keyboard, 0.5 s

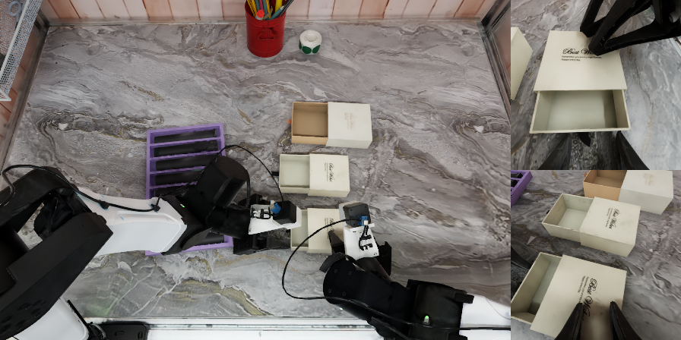R 146 643 152, -18 63 76, 97 0 23, 27. L 44 677 163, 82 57 -9, -7 -5 -100, 43. Camera 693, -1 92 40, 100 1 0

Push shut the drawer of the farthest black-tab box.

R> x1 L> d20 s1
